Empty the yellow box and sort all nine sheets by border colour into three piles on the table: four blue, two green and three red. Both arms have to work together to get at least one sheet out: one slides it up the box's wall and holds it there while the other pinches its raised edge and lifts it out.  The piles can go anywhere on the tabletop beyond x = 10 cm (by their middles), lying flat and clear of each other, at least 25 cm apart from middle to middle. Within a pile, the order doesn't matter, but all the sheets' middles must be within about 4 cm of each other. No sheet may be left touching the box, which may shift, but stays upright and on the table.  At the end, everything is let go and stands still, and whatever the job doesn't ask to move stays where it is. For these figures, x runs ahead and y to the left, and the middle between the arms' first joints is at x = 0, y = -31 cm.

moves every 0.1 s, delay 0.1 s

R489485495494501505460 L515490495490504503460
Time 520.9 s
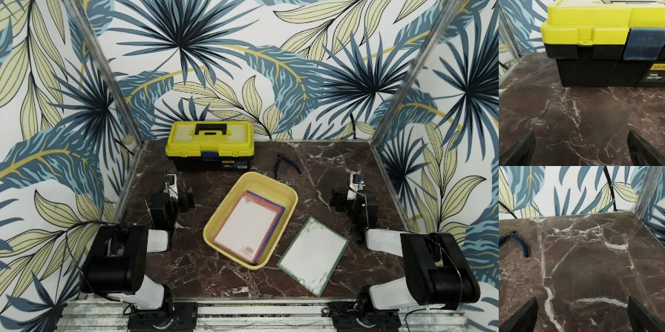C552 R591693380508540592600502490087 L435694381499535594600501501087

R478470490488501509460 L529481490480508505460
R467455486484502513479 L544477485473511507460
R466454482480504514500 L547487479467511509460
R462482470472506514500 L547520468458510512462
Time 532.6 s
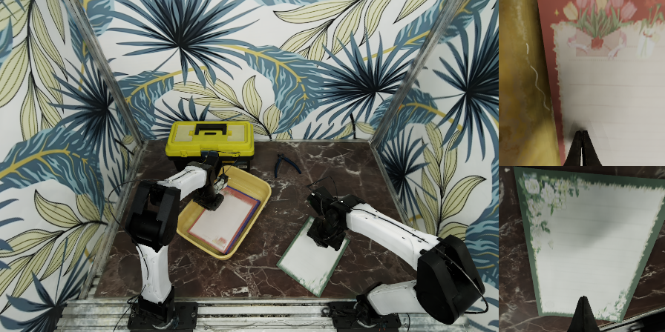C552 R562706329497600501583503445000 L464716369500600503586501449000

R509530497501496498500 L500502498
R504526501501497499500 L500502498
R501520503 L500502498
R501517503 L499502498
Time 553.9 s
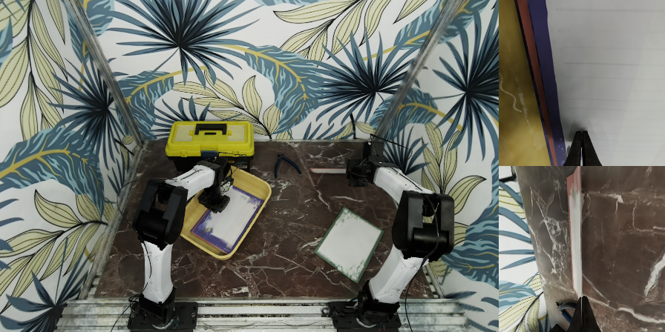C552 R601698399499582557499557418001 L469716366498600497586500450000

R504541477486501500525 L517504490496501493500
R504526485490501499538 L517505490496501493500
R504521488492501499522 L517506489495501493500
R504509487492501499511 L517506488495501493500
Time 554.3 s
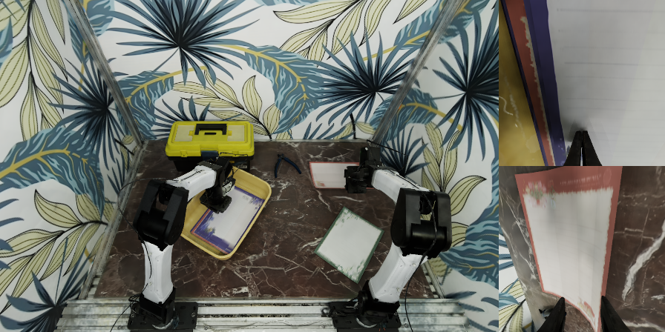C552 R601704395499586550499550414040 L471716365500600497586498449000

R503498486492501499500 L518506488495501493500
R499480487493494499500 L517507487494501493500
R495461491496488499500 L516507487494501493500
R479460486497483499500 L516507486494501494500
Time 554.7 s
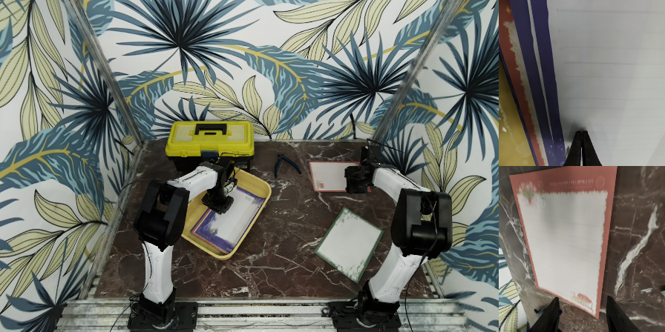C552 R600701393499588547501547412046 L474716365503600496586495449000

R463471476496480500500 L515508486494501494500
R446491463493479501500 L516508486494501494500
R433503458492477501500 L515508486494500494500
R431510454492478501500 L514507486494500495500
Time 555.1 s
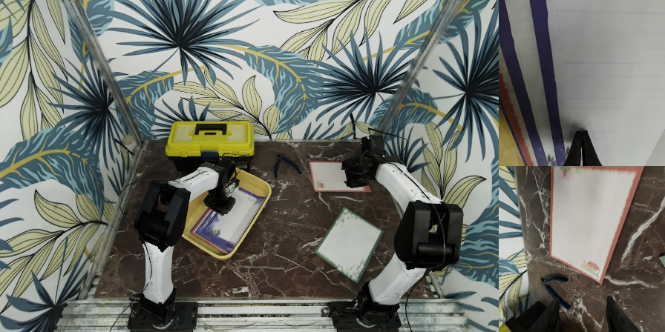C552 R590688390492587549518550415046 L477716364506600495586492449000

R434511455492479501500 L514507486494501495500
R437508458494480500500 L514507486494501495500
R437507459494481500500 L513507486494501495500
R438507459494481500500 L513507486494501495500
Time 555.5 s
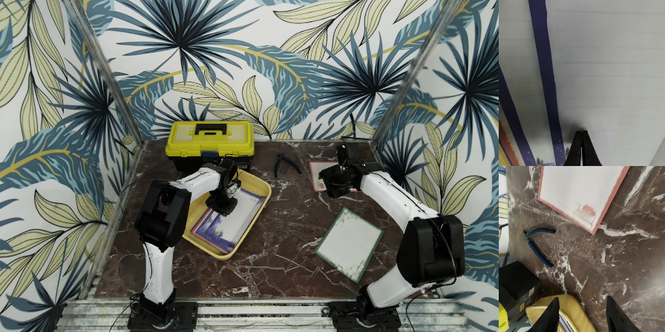C552 R566686378480587544538549421046 L479716362509599494586489450000

R440508459494482499500 L513508486494501495500
R442508459494483498500 L513507486494501496500
R443509459494484498500 L512507487494501496500
R444508460495485497500 L512507487494501496500
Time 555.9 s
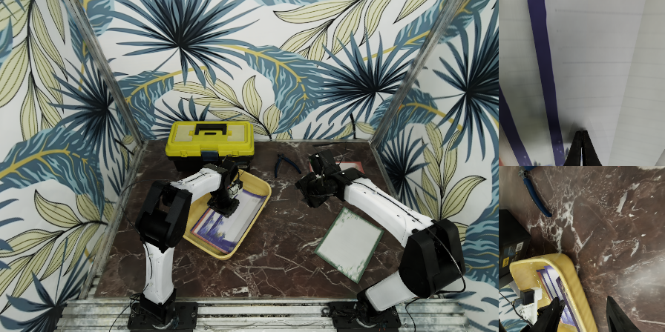C552 R543685367469587538556549433046 L482716361512599492585485450000

R445506463495485497500 L511507487494501496500
R444504466496485497500 L511508487494500496500
R442504469496485497500 L511508487495500496500
R450516475496488496500 L511508487495501497500
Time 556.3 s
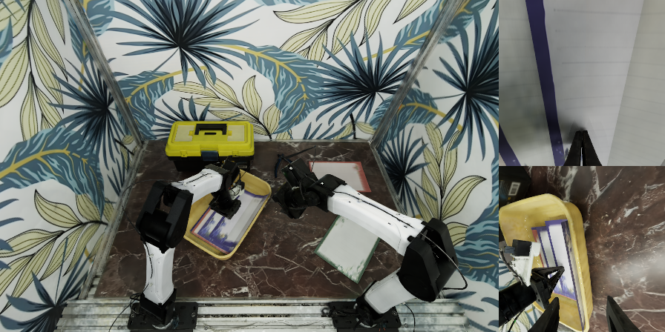C552 R521682355461587531569549447046 L484716359515598490585482450000

R458527480495490495500 L511508488495501497500
R473538492495496495500 L510508488495501497500
R480543502497500496500 L510508489495501497500
R487540507498502497500 L508508490495501498500
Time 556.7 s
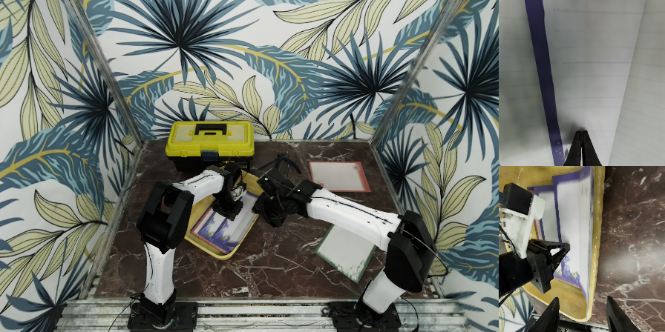C552 R507687348459588523576547455046 L486716358519598489584478451000

R490538507499502497500 L508508490495501498500
R495532503498502497500 L506508491496501499500
R499527500497502497500 L504508492496501499500
R502522498497502496500 L503508493497501500500
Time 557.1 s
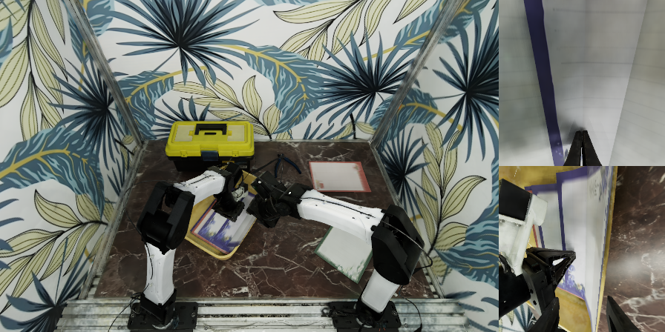C552 R504692351459588525576548456046 L488716357520597487584476451000

R503521498497502496500 L502508494497501500500
R504522497496501495500 L502507494497501500500
R504522496496501495500 L501507494497501501500
R504520496496501496500 L501508494497501501500
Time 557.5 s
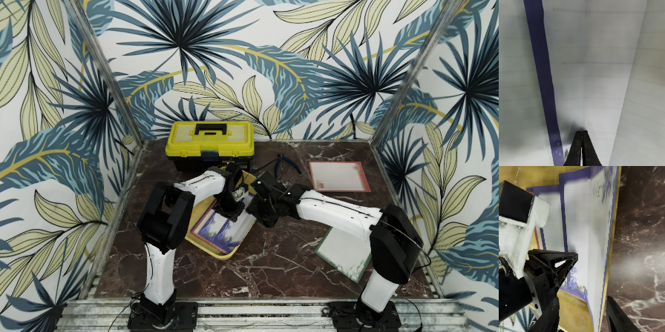C552 R503694352459588525575548455046 L488716356521597487584475451000

R503513496497501497500 L501508494497501501500
R501504498 L501508495497501501500
L501507495497501501500
L501507495497501501500
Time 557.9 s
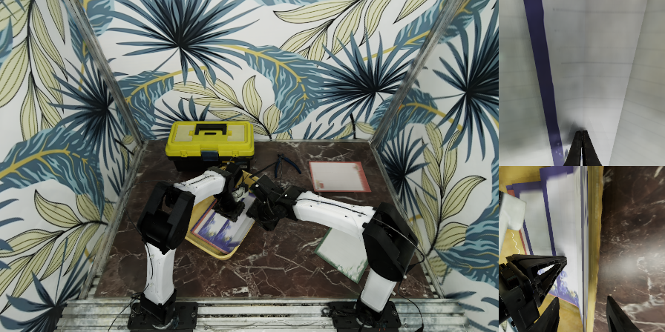C552 R504698350462590522576544453046 L489716356521597487584475451000

L501508494497501501500
L501508495497501501500
R500499501500500500460 L501507495497501501500
R500499501500500500460 L501507495497501501500
R500499500500500500475 L501507495497501501500
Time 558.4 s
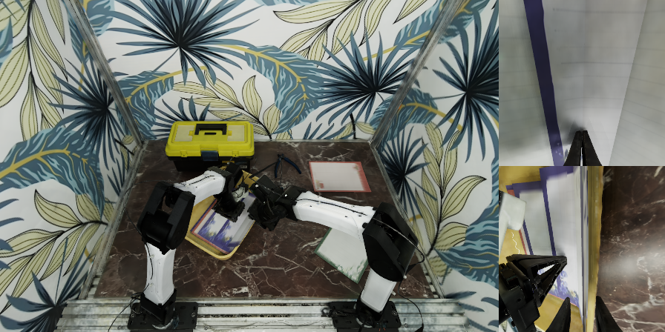C552 R504698350462590522576544453014 L489716356521597487584475451000

L501507495497501501500
L501507495497501501500
L500507495497501501500
L500507495497500501500
L500508495497501501500
L500508495497501501500
L500508495497501501500
L500507495497501501500
L500507495497501501500
L500508495497501501500
L498494497498501502500
L495479498499501503500
R503486499 L490471505501501507500
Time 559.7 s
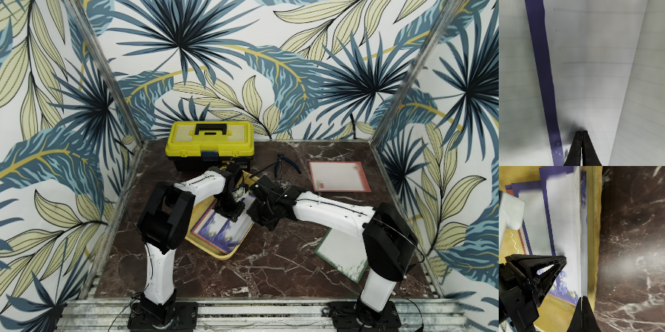C552 R504698350462590522577544453001 L488716356521597486584475451000

R506474497 L487464511504501510500
R513457492502500504499 L477468523508501512500
R521442487505499508499 L465477527509501514500
R529434478510499516499 L457491527509501514500
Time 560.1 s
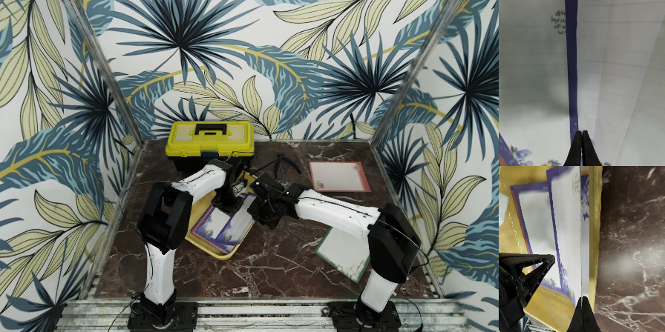C552 R506692349462589523576545453001 L485710359512599489585484450000

R536438471512499521499 L452500529508501513500
R537458459510498519499 L464508523506502509500
R529469455509498517499 L478515517504503506500
R519482457508498515499 L490517510503503503500
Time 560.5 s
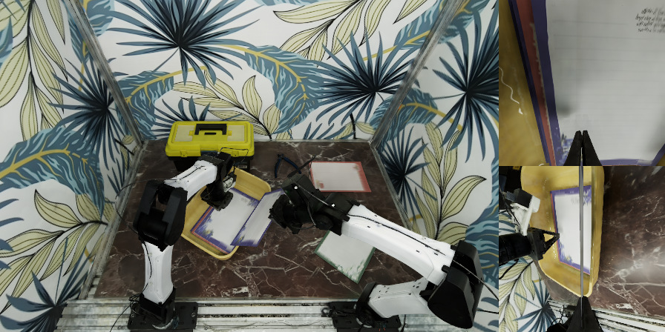C552 R518673339447578533566563459001 L472711366500600494587497451000

R514492458507498514499 L496515508503503501500
R507498475505499510499 L499510508504502500500
R502499491504501507499 L501506509504502499500
R497498502503501504499 L501504508503502500500
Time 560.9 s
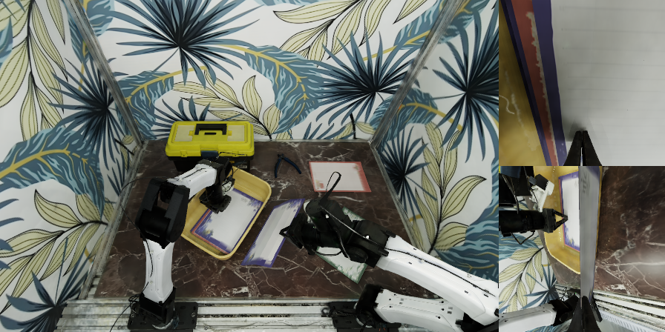C552 R523670326437569535559572464001 L470717366498600494587499450000

R497500503502501503499 L500503507503502500500
R498501502502501502499 L500503507503502500500
R498501502 L499503506
R498501501 L500503506
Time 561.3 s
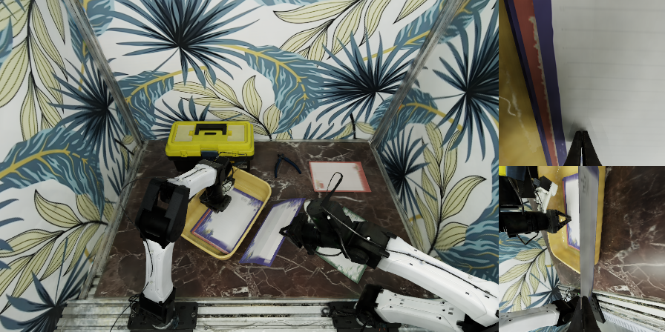C552 R523669327436568537558573464001 L471717366498600495587499450000

L500503506
R499498500 L500503506
L499503506
L499503506
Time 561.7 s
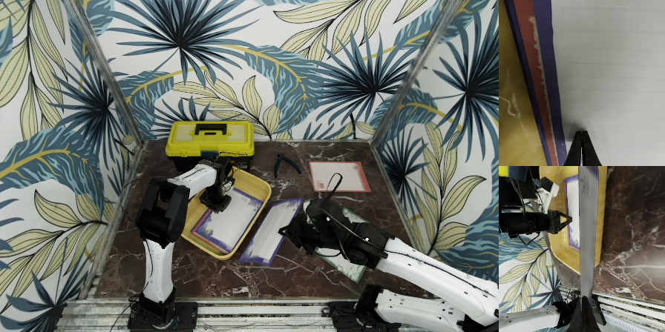C552 R523670327436567538557574465001 L471717366498600495587499450000

L499503506
L499503506
L499503506
L500503506
L500503506
R498514501 L503501504
R496527502 L505500503
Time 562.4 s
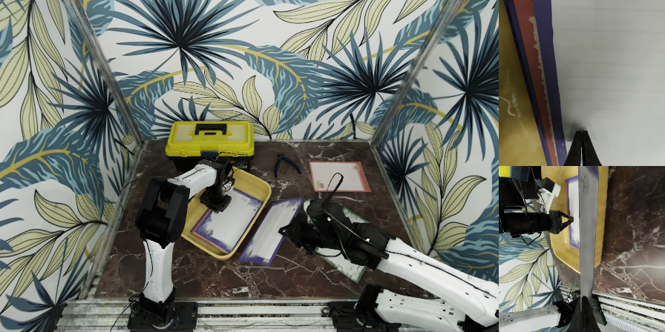C552 R523669327436566538556575465001 L471717366498600495587499450000

R498534501 L507500502502502499500
R499532501 L509501500501501498500
R504527499500500499499 L511501499500501497500
R510524496499500497499 L512501498500501496500
